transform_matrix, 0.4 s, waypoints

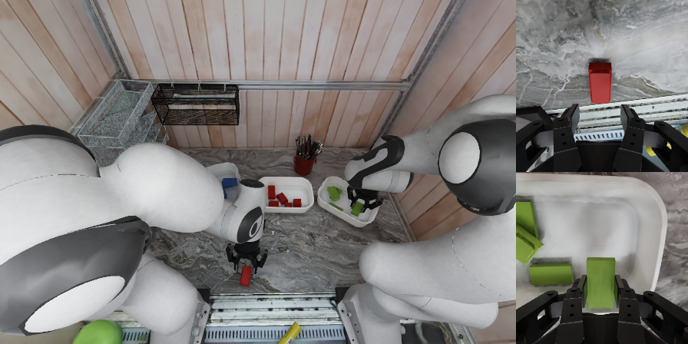R 340 -355 83, -14 2 -99, -60 -80 7, 29. L 108 95 78, -43 8 -90, -18 -98 0, 49. Camera -125 58 879, 63 -1 -77, -1 -100 0
right matrix: 0.789 -0.598 -0.138 0.340 -0.601 -0.799 0.022 -0.355 -0.124 0.066 -0.990 0.083; gripper: 0.029
left matrix: 0.884 -0.182 -0.430 0.108 -0.163 -0.983 0.082 0.095 -0.438 -0.002 -0.899 0.078; gripper: 0.049

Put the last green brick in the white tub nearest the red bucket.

right matrix: 0.790 -0.598 -0.136 0.340 -0.602 -0.799 0.018 -0.357 -0.119 0.068 -0.991 0.080; gripper: 0.000
left matrix: 0.885 -0.181 -0.429 0.108 -0.163 -0.983 0.080 0.094 -0.437 0.000 -0.900 0.078; gripper: 0.048
